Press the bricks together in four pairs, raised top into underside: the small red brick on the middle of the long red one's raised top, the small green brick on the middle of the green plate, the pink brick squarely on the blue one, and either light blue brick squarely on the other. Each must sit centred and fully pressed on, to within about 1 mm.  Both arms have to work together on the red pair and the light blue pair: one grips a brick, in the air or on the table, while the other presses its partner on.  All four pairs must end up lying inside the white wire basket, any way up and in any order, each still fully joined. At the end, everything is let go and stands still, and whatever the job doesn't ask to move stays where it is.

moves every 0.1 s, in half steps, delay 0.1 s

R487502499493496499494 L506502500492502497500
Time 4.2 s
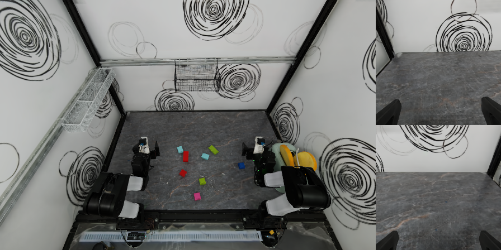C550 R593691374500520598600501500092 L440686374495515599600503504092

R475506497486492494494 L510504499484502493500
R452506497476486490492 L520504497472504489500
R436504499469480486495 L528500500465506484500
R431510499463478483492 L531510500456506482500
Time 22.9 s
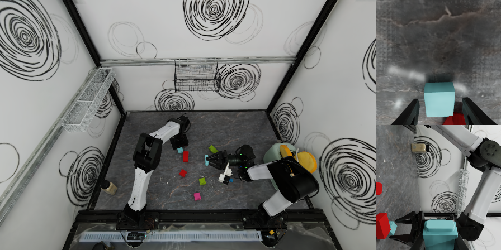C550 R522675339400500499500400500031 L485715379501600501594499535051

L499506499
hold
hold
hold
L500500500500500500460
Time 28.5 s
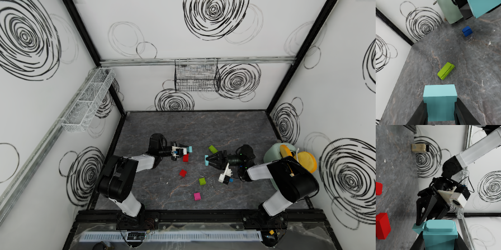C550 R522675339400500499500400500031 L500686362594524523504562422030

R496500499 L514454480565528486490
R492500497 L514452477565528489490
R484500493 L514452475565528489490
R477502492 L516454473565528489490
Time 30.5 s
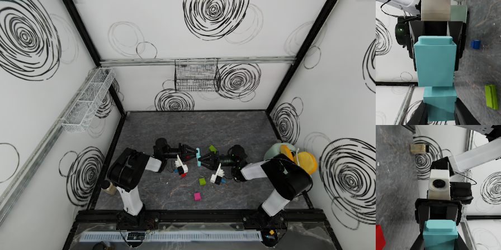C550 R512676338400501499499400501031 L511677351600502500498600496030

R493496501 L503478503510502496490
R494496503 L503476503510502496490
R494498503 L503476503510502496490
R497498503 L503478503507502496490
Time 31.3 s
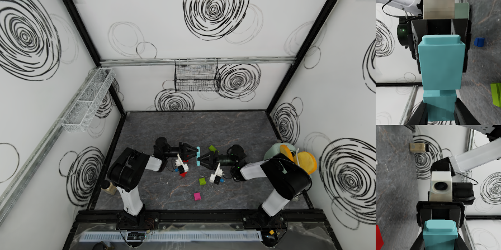C550 R511676339400501499499400500031 L512675352600501500499600500030

L500494497
L500494497
L500494497
L500494497
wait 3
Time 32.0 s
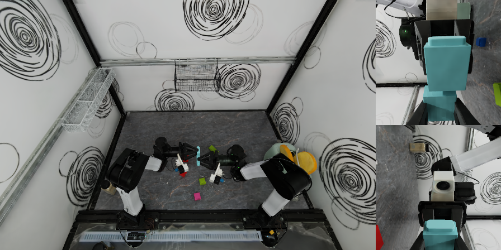C550 R511676339400501499499400500031 L512674352600500500500600501030

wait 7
R501494501499502499490
R503488503500504497490
R503486506
R503484506
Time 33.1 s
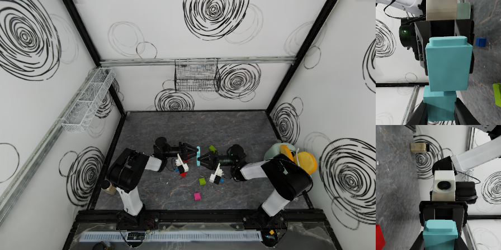C550 R511675339400501500499400501031 L512674352600500500500600500030

R503492506
R504498504
R504496504
R503494503
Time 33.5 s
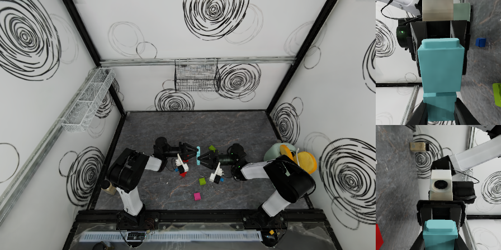C550 R511675339400502500498400501031 L512674352600500500500600500030

R503494503
R503494503
R503494503
hold
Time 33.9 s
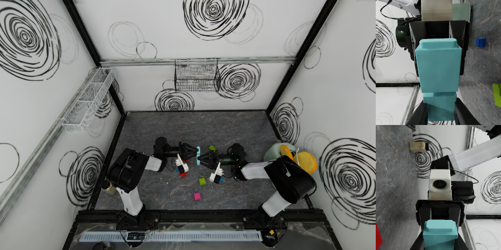C550 R511674339400502500498400500031 L512674352600500500500600500030

hold
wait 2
R504500504
R508500508
R508498511
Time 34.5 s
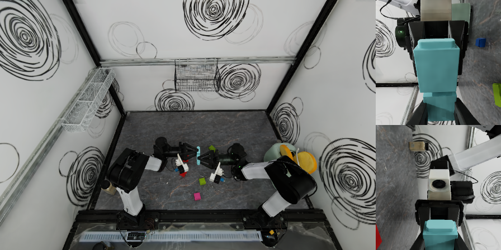C550 R512674339400502501498400500031 L512674352600500500500600500030

R506500514
R507502510497496500490
R510504507497494500490
R506508506
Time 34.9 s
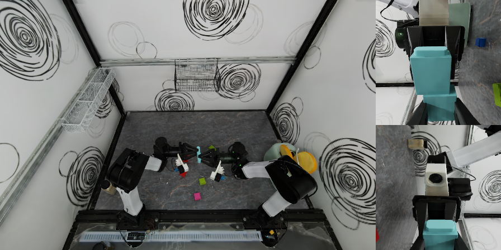C550 R513673341400501500499400499031 L512674352600500500500600500030

R500510506
R493512507496502499490
R487514507496504499490
R492514508496504499490
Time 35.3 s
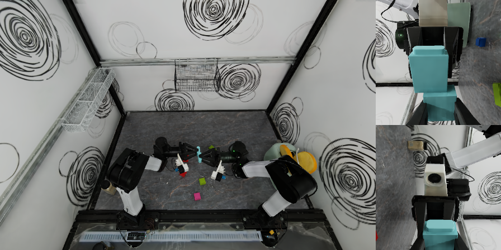C550 R513672341400501499499400499031 L512674352600500501500600500030

R497514511
R504514513496502499490
R508514511496500499490
R504514510
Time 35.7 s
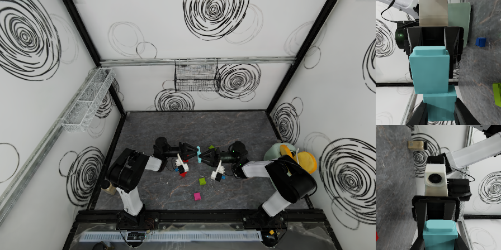C550 R513673341400501499499400499031 L512674352600500500500600500030

R500514508
R493514510496504499490
R489514511496506499490
R493514513496506499490
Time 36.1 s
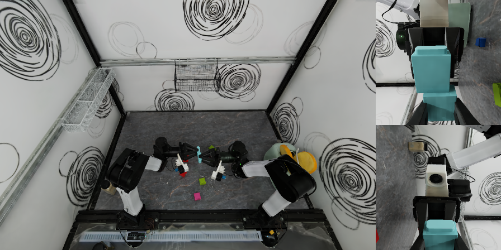C550 R513673341400501498499400499031 L512674352600500500500600500030

R499514516496506499490
R504512516497504500490
R508512514497502500490
R504514513
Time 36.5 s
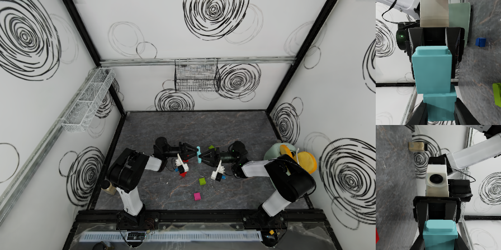C550 R513673341400501498499400499031 L512674352600500500500600500030

R500512514
R494512514496506499490
R490512516496508499490
R493512516496508499490
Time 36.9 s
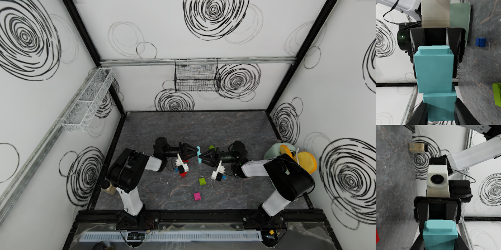C550 R513673341400501497499400499031 L512674352600500500500600500030

R499512518496508499490
R503512525496506499490
R507510533
R500510537496506499490
R496510541496508499490
R499510541496510499490 L501502496
R500510540496510499490 L503502492
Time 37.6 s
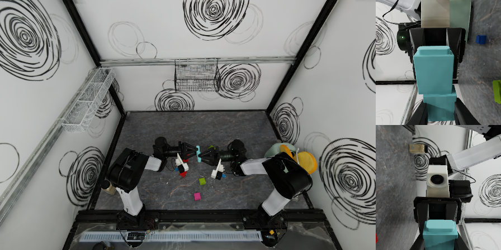C550 R512673342400501494499400499031 L511674354600500503500600500030

R508510537496510499490 L506502489
R513510535497510500490 L506502489
R513510535497512500490 L506502489
R508510537497514500490 L504502490
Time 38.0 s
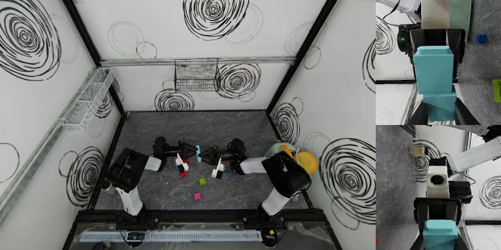C550 R513673342400501491499400499031 L511674353600500503500600500030

R504510538496516499490 L501502493
R500510540496518499490 L501502493
R500510528496518499490 L501502493
R499510521496520499490 L501502493
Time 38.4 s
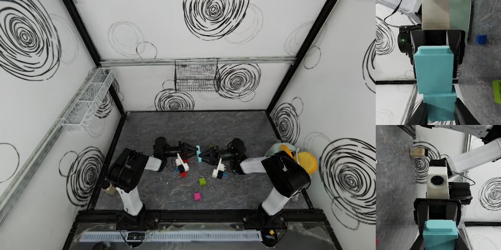C550 R513673342400501490499400499031 L511674353600500503500600500030

R499510516496520499490 L501500493
R499510510496520499490 L501500493
R499510504496518499490 L501500493
R499510501496518499490
R499508499496516499490
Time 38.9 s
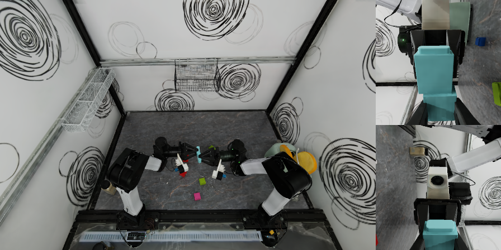C550 R513674341400501493499400499031 L512674352600500500500600500030

R500508500496516499490
R499508504496514499490 L499500507
R499510507496512499490 L497500508
R499510507496510499490 L497500508
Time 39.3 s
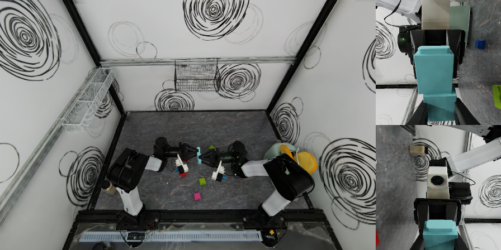C550 R513673340400501495499400499031 L512674351600500499500600500030

R499508507496510499490 L497500508
R499510507496510499490 L497500508
R500508508496510499490 L499500507
R500508508496508499490 L499500507
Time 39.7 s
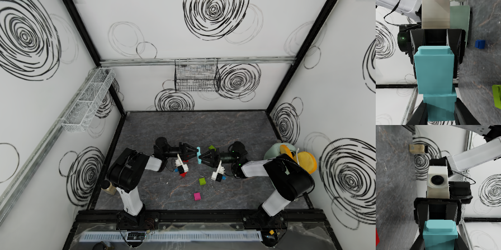C550 R513674340400501497499400499031 L512674351600500499500600500030

R500506506496506499490 L499498507
R500506503 L499498504
R500504500
hold
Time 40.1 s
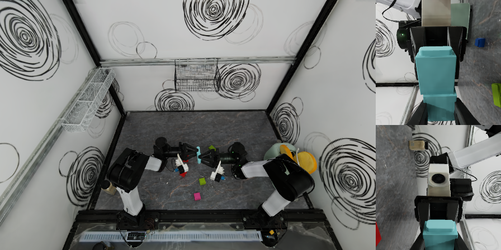C550 R512674341400501500499400500031 L512675352600500500500600499030

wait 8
R501504493
R501502487
R501504487
R497504483
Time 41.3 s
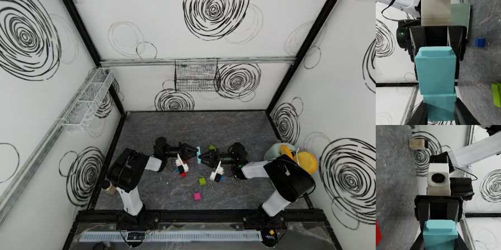C550 R512674341400501502499400500031 L512675352600500500500600499030

R496506479 L500498503
R497506480 L499498504
R499506484499494499490 L499498504
R499506484499492499490 L500498506
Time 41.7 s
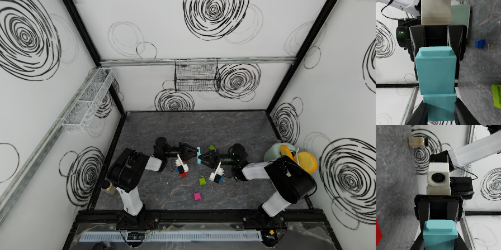C550 R512674340400501504499400500031 L512675351600500499500600499030

R499506484499492499490 L500498506
R499506484499492499490 L500498506
R499506484499492499490 L500498506
R499506484499492499490 L500498506
R499506484499492499490 L500498506
R500506486499492499490 L500498506
R500506486499492499490 L500498506
R499504487500494500490 L500498506
R500504489 L500496506
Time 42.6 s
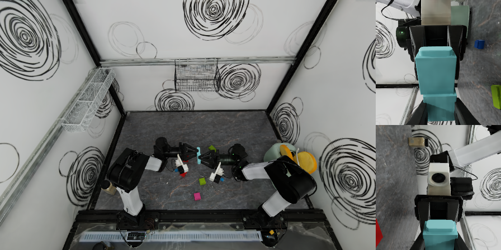C550 R512674340400501503499400500031 L512675351600501499499600499031

R499504490 L500496506
R499504493 L500496506
R499502493 L500496506
R499496499 L500498506
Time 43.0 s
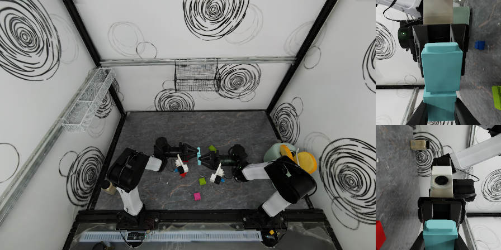C550 R513677338400503501497400504031 L512674351600500498500600501031

R497484506507500504490 L499504501
R497482508508502506490 L500506500
R497482508507502504490 L499506499
R497482508507502504490 L499506499
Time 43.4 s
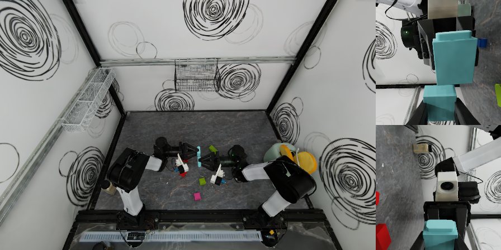C550 R513677338400503500497400503031 L512674352600500499500600501031

R497484508507502504490 L499506499
R499486507506502503490 L500506497
R500490506 L500504497
R500496503 L499504499
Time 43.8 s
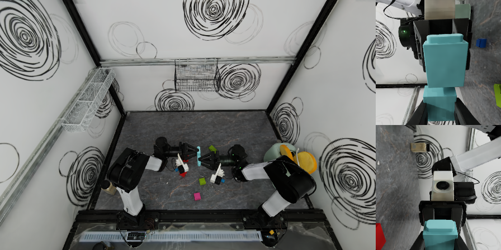C550 R512675338400502500498400501031 L512674352600500499500600500031

R497486506506504503490
R493478510510508504490
R494476511510508504490
R496476510508506503490
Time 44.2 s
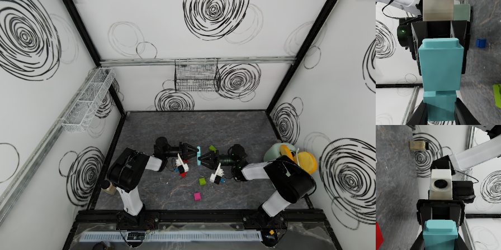C550 R511674339400501502499400500031 L512674352600500499500600500031

R499480507508504503490
R500486503507502501490
R501492501
R501494501
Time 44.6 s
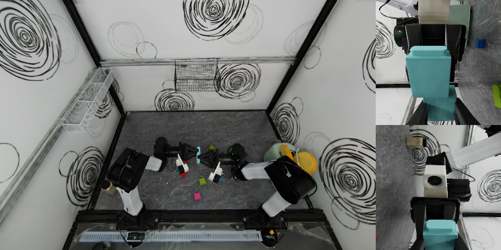C550 R511673340400500503500400497031 L512674352600500499500600500031

R500494500
R500494500
hold
hold
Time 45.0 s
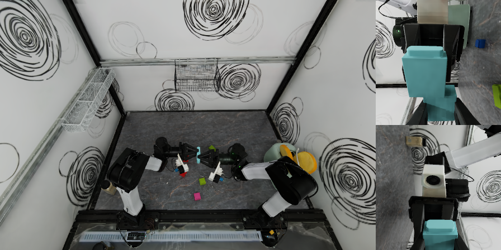C550 R511672340400500503500400496031 L512674352600500499500600500031

hold
hold
hold
hold
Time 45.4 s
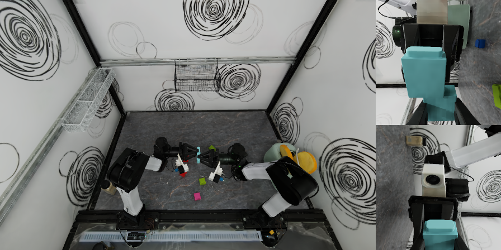C550 R511672340400500503500400496031 L512674352600500499500600500031

R527512493496496501490
R551520486493492501490
R565528480490488501490
R555526479489488500490
R528518477465488501490
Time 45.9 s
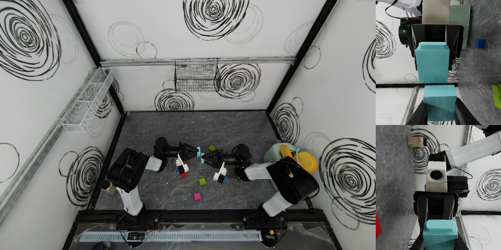C550 R519673340400499502501400497031 L512674352600500499500600500031

R511516480438490500490
R508518486400492499490
R508520492370494497490
R508520492350496497490
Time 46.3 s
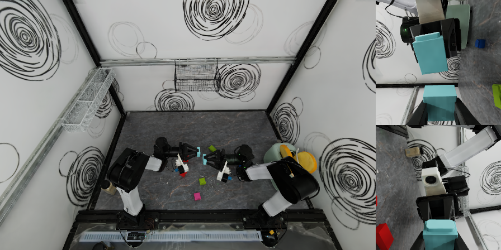C550 R519673338400498499502405530031 L512674352600500499500600500031

R508522494340496496490
R508522494336498494490
R508522494335498496490
R508522494332498496490
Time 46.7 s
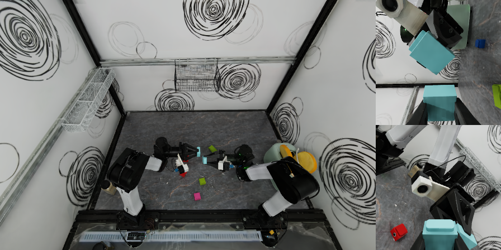C550 R519673338400498499500448585031 L512674352600500499500600500031

R508520494332498496490
R508520494332496496490
R508520494332496496490
R508520494332498496490
